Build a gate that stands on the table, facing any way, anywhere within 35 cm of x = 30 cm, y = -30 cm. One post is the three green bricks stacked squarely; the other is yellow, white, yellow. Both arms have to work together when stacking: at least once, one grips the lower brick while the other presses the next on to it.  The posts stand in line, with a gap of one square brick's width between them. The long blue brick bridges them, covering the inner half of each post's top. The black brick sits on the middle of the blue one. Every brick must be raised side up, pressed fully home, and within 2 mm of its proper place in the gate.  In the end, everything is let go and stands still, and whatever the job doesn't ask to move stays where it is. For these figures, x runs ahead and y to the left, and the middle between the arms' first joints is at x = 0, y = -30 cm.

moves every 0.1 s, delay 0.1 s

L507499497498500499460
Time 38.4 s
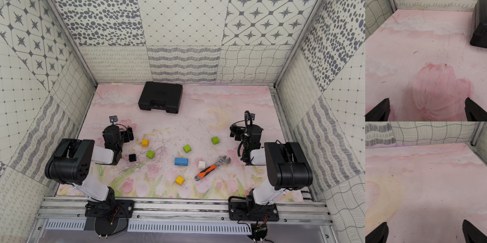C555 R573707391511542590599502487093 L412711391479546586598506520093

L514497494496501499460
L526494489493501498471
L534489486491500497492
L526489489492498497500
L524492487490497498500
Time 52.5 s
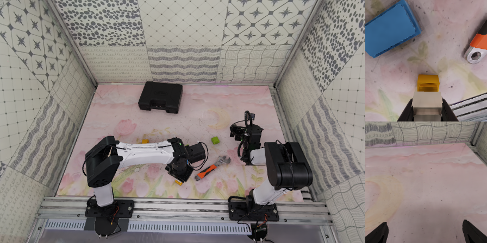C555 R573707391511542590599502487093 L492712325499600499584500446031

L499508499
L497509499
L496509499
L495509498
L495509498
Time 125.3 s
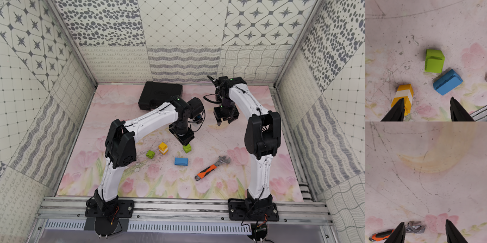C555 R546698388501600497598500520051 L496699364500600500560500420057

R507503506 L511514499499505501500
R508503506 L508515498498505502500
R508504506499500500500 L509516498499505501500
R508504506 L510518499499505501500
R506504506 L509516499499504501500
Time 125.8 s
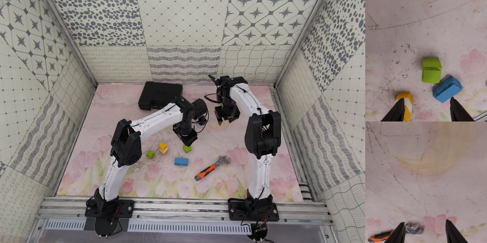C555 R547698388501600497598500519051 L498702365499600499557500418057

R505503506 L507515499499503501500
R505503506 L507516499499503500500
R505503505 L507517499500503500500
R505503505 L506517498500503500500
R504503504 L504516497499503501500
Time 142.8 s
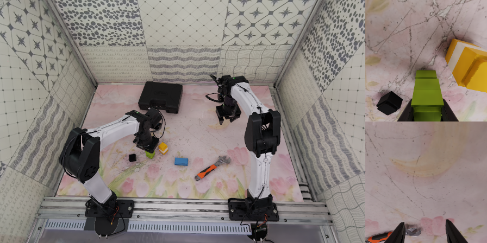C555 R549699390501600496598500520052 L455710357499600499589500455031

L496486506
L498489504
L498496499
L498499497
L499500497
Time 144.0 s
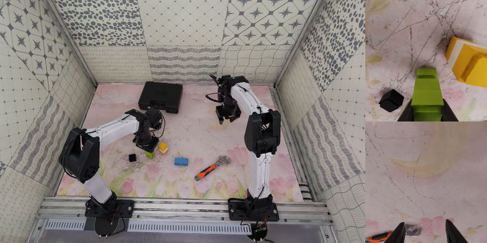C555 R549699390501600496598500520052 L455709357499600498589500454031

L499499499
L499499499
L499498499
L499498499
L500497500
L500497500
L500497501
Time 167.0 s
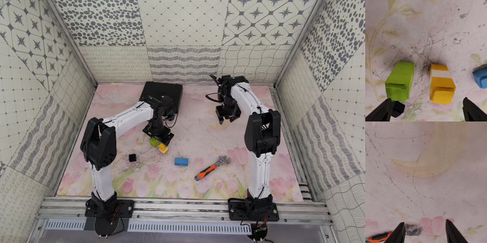C555 R549699390501600496598500520052 L470704365498600496584500446088

L533489476503478499500
L530491479503478498500
L531495479503477498500
L532499480503477498500
L529501482503479498500
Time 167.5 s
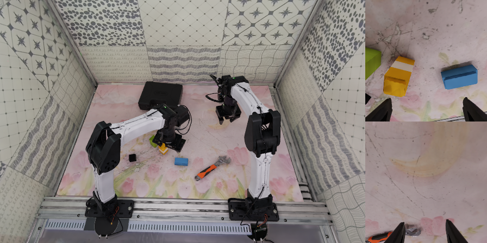C555 R549699390501600496598500520052 L482703355498600498594501465088

L526506484502481499500
L521510488501483499500
L517513490500484500500
L512510494500488500500
L508511494500490501500
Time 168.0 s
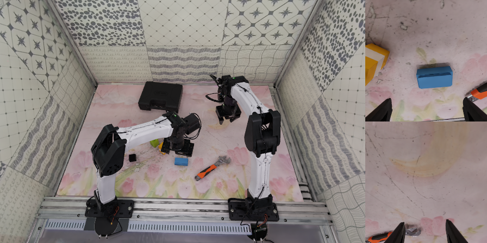C555 R549699390501600496598500520052 L491706349500600500598500482088

L506511495499492501500
L505512494499493501500
L505512494499494501500
L503509495499495501500
L502509496500496501500
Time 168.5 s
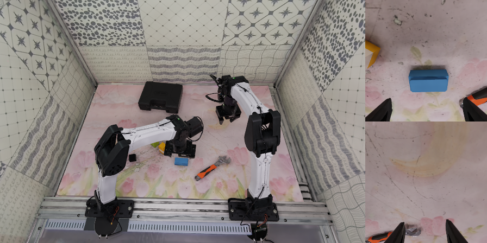C555 R549699390501600496598500520052 L493709348500600499599500488088

L501510497500496501500
L500512497500497501500
L501509498
L501507498
L501505498
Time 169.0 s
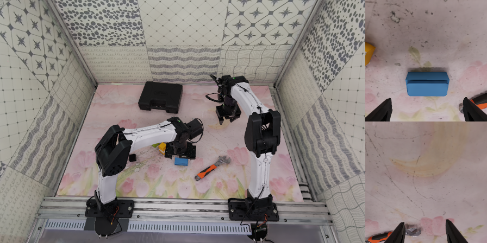C555 R549699390501600496598500520052 L493711348501600500600499491088

L500504498
L499504497
L499504497
L499504497
L499502499
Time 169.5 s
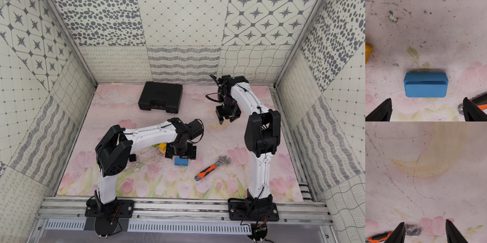C555 R549699390501600496598500520052 L494712347500600499600500491088

hold
hold
hold
L498507500
L498512500500501501500
L499513500
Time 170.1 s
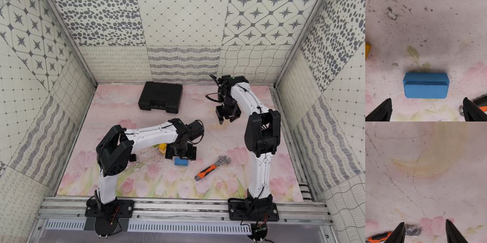C555 R549699390501600496598500520052 L493714347499600499600501492088

L501512502
L502510503
L502509503
L502510503
L502510503
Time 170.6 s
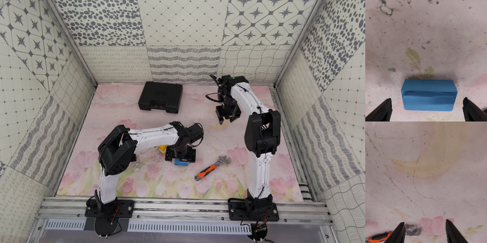C555 R549699390501600496598500520052 L493718346498600498600501492088

L501507503
L501505503
L501505503
L501504503
L500503502
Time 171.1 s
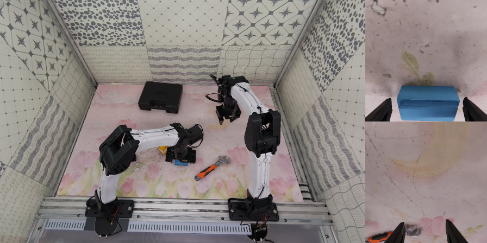C555 R549699390501600496598500520052 L493720347499600499600501492088

L500501502
L500501502
L500500502
L500500502
hold
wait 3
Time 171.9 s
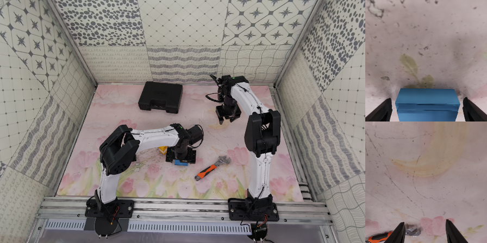C555 R549699390501600496598500520052 L493721347499600499600501491088

L500500500500501500460
L500500500500501500460
L500500500500501500460
L500500500500500500460
L500500500500500500460
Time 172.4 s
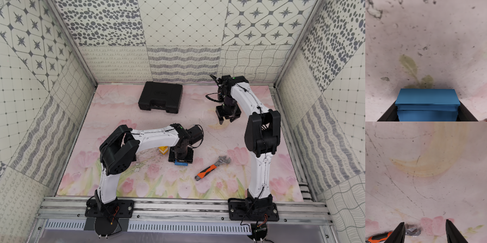C555 R549699390501600496598500520052 L493721347499600499599501490063

L500500500500500500460
L500493500500501500490
L500486500500502500490
L498472502500507500490
L496458504500512500490
L490443512501517498490
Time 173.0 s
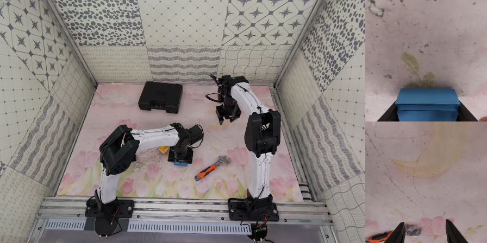C555 R549699390501600496598500520052 L493718347497600498599502485063

L481433518501521498490
L467434526501524498490
L458440529500526499490
L455457527500526500490
L458469524499526500490
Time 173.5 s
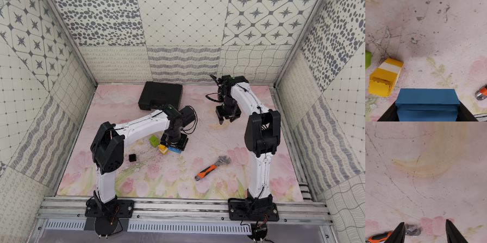C555 R549699390501600496598500520052 L482700359499600499593501462063

L469477516500522500490
L476480516501520498490
L480483516502518497490
L487484513502514497490
L489488512503511496490
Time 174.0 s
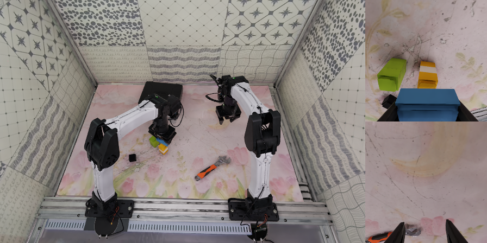C555 R549699390501600496598500520052 L471699366496600496582501443063

L492491510503510496490
L496492507503508496490
L496496504503505497490
L497498501502503497490
L498497500503501497490
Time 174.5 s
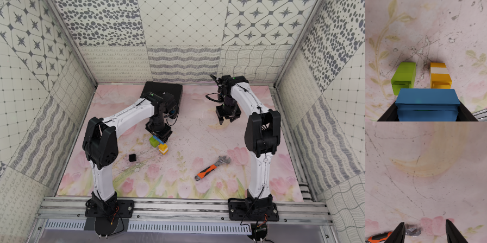C555 R549699390501600496598500520052 L468701368496600496577500436063

L499495502503500496490
L499494502504500496490
L500491502504500496490
L500491502504500496490
L500490502504500495490
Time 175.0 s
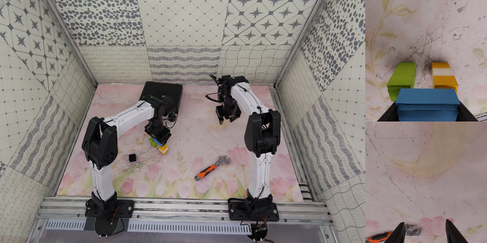C555 R549699390501600496598500520052 L466704368496600495577500436063

L499491502504499496490
L499491502504499496490
L501489503504499496490
L502488503504500496490
L502488503504500496490
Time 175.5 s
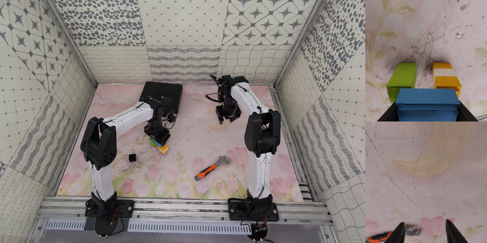C555 R549699390501600496598500520052 L466705367496600496577500436063

L502488502504500496490
L501488502503499496490
L502489502503499497490
L502493501502499498490
L502497501
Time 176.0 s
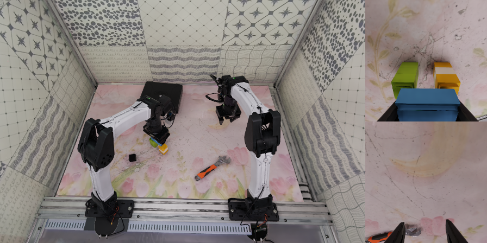C555 R549699390501600496598500520052 L465702368498600499577500436063

L502499500
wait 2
L500500500
L499501500
L498502500
L498504499
L498505498499499500490
L497506497
L497506498
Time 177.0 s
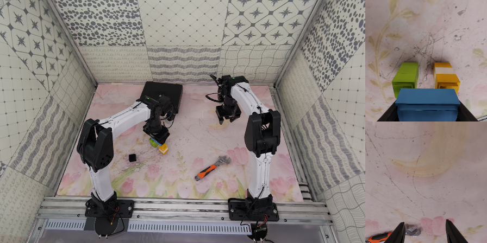C555 R549699390501600496598500520052 L465703368499600499577500436063

L498506498
L498505499
L498504499
L498503498
L498503498
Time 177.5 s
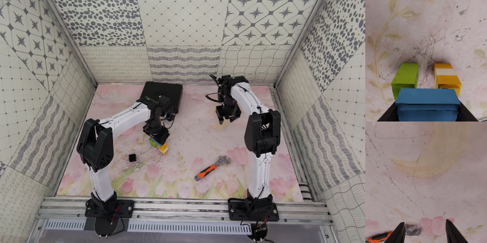C555 R549699390501600496598500520052 L465704368499600499577500436063

L498503498
L499502498
L499502498
hold
hold
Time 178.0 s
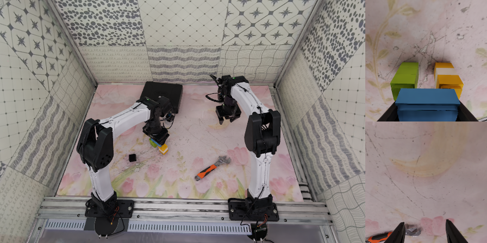C555 R549699390501600496598500520052 L465704367498600498577500437063

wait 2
L500500501
L499501501501499500490
hold
L499502501
hold
L500502501
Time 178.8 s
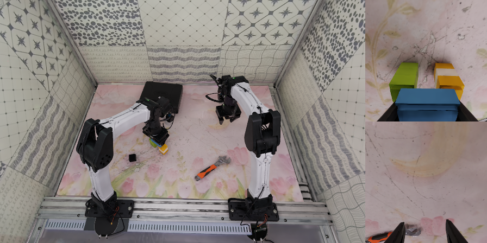C555 R549699390501600496598500520052 L465705368499600498578500437063

L500502501
L500502500
L499503500
L499503500
L499506500
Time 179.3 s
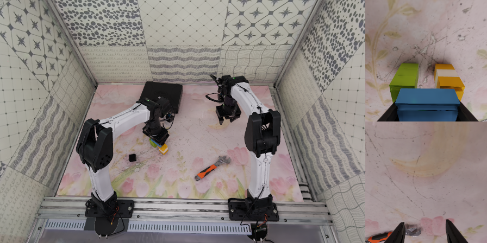C555 R549699390501600496598500520052 L465705368499600499578500438063

L499508500
L499511500499500501490
L499514500
L499516500497500502490
L499519500497500502490
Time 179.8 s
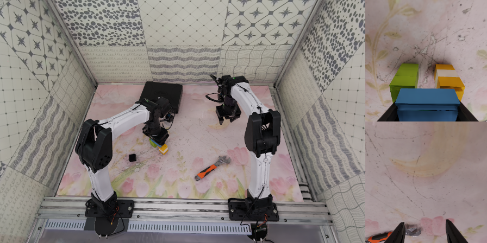C555 R549699390501600496598500520052 L465705368500600500578500438063

L499522500496500503490
L500524500496500503490
L500523500496501503490
L499523500496501503490
L499523500496501503490
L499523500496501503490
L499523500496501503490
L500523500496501503490
L500523500496501503490
L499523500496501503490
L500516500497501502490
L500508500499501501490
L500500500
L500493500
L504489500
L508485501
L507489501
L504496499
L501503497497501502490
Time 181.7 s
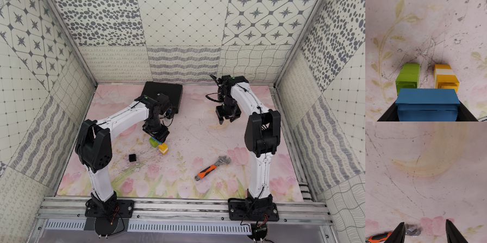C555 R549699390501600496598500520052 L466701369501600501579500438063

L499505497498501502490
L499507498
L498508498
L497509498
L498508498
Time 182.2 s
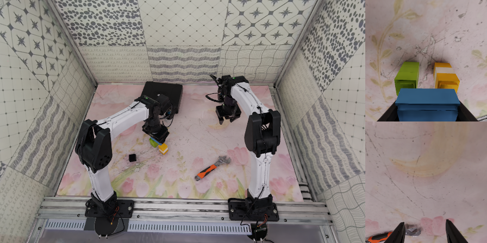C555 R549699390501600496598500520052 L465702368500600499579500438063

L499506499
L500505500
L500504500
L500504500
L500503500
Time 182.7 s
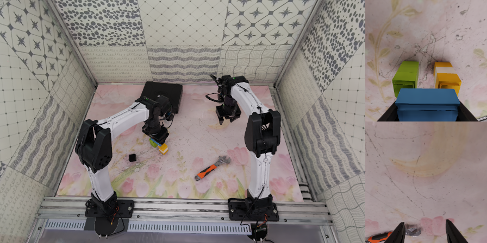C555 R549699390501600496598500520052 L465703368500600499579500438063

L500503500
L500503500
L500503500
L500503500
L500503500
L500503500
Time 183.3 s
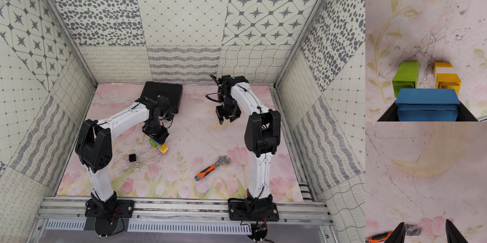C555 R549699390501600496598500520052 L465703368500600499578500438063

L500502500
L500502500
L500502500
hold
hold
hold
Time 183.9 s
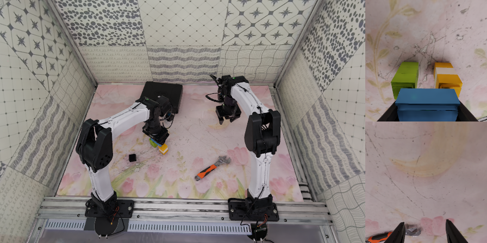C555 R549699390501600496598500520052 L465704368500600499578500437063

hold
L500500500
L499501500
L499502500
L499503500
L499503499
L499503499
L499502499
L499502498
L499502498
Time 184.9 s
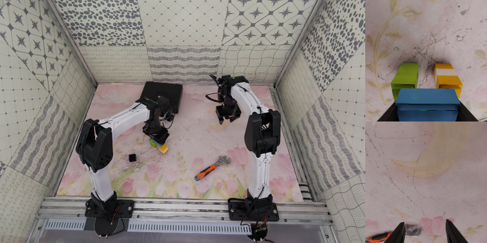C555 R549699390501600496598500520052 L465704368500600499578500437063

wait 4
L499500501
hold
L499501501
L499502501
L499503501
L499503501
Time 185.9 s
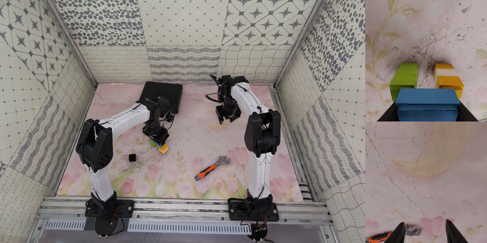C555 R549699390501600496598500520052 L465705368499600499578500437063

L499503501
L499503500
L499506500
L499508501
L499511501499500501490
L499514500
L499515500498500501490
L499518500
L499521500497500502490
L499523500496500502490
L499523500497499502490
L499519500497499502490
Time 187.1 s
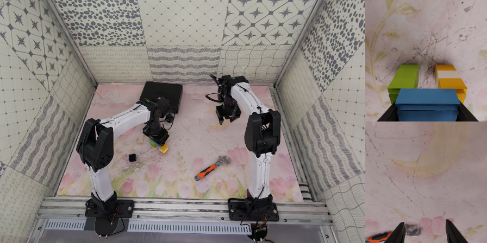C555 R549699390501600496598500520052 L465706368499600499578500437063

L499519500497499502490
L499519500497499502490
L499519500497499502490
L499519500497499502490
L499519500497499502490
L499518500497499502490
L500509500498499501490
L500500500500499500490
L500501500500499500526
L500501500500499500526
L500501500500500500523
hold
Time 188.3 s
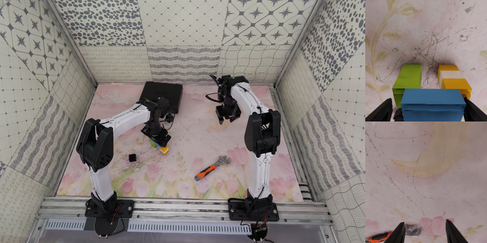C555 R549699390501600496598500520052 L464706368499600499578500437087

hold
hold
R493499496504498501514
R486497493508497502514
R474492486514494504508
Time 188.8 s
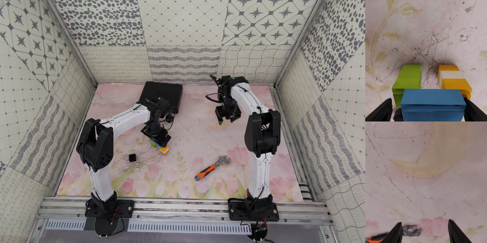C555 R549701388501600495598500520065 L464707368499600499578500437087

R463482486522491506500
R469481495520493506500
R469481498522493507500
R467486498523494508500
R474492495518495507500
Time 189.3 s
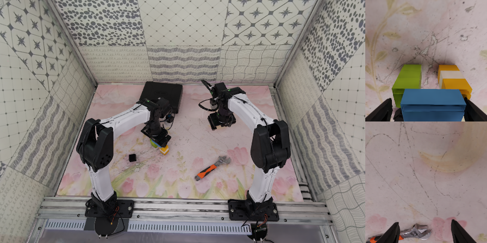C555 R538697380496599514595500531065 L464707368499600499578500437087

R467486494520493508500
R464482497524493510500
R472486498520496508500
R467484495521494509500
R465483497523495511500
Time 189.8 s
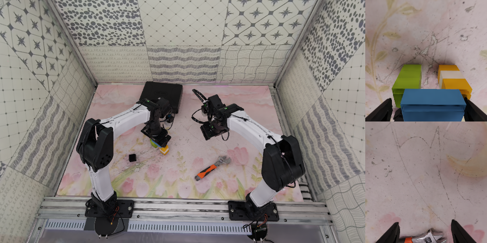C555 R526695373485594531591501542065 L464707368499600499578500437087

R473487497519496509500
R467483496520495511500 L500493500
R464481498523495513500 L500485500
R471484498520496511500 L500485501
R466483495520495513500 L497475500501496499500
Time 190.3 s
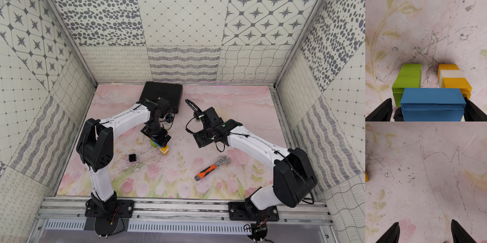C555 R515695364473586544585500552065 L464705368499600499578500437087

R462480498522495515500 L494467498501493499500
R468483499519497513500 L494469498501493499500
R464483497520495515500 L484472494502487499470
R461481498522495518500 L473478487502481499470
R467482499519497516500 L475482487502483499484
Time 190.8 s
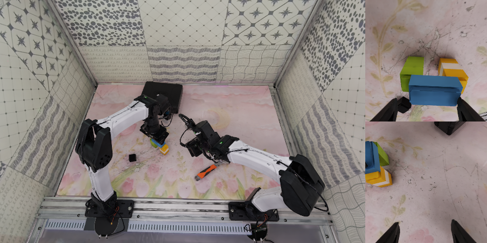C555 R505696359460574555580499560065 L461701367498600498583500445058

R462481498520495518500 L472487484502481499500
R458479501522496521500 L472493485502479499500
R464482501519496518500 L477495487502483499500
R461488502519495519500 L476496490503480498500
R458489505520495522500 L476497491505479498500
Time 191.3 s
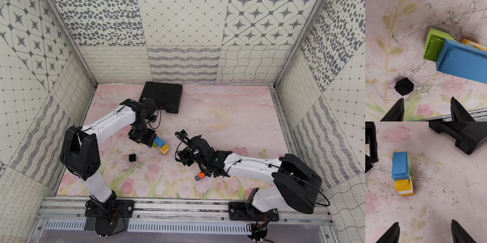C555 R492699355444556561574499568065 L448701360497600495594501467058

R464488504518495519500 L480497492504482498500
R466488505518494519500 L477499492504480498500
R466482509519494522500 L477502493505478498500
R472482507516495520500 L481502493504482499500
R477484504514495517500 L483503494504483499500
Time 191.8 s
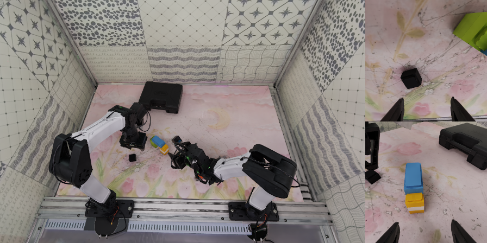C555 R483707357435542564570498572065 L438705355498600494600502490058

R480477503513495517500 L486504498505484499500
R480479503512495516500 L485507496505484499500
R486483501509496512500 L489502499505487499500
R489483501508496511500 L494500502506489498500
R491483501508496510500 L496501504506490498500
